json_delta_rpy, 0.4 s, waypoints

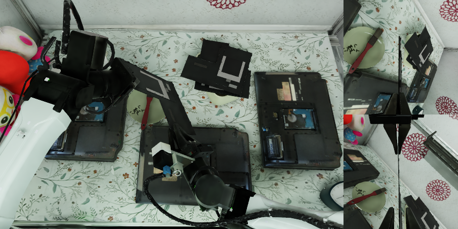R 262 5 223, 92 39 -5, 33 -70 63, 14. L 388 102 256, 46 -47 -75, 35 -68 64, 2. Camera 54 23 821, 39 -2 -92, -5 -100 0

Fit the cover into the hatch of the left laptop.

{"right": {"position": {"x": -0.2, "y": -0.6, "z": -1.6}, "rotation": {"roll": -0.8, "pitch": -0.1, "yaw": 0.3}, "grip": 0.17}, "left": {"position": {"x": 0.3, "y": 0.1, "z": 0.7}, "rotation": {"roll": -0.1, "pitch": 0.0, "yaw": 0.1}, "grip": 0.00}}
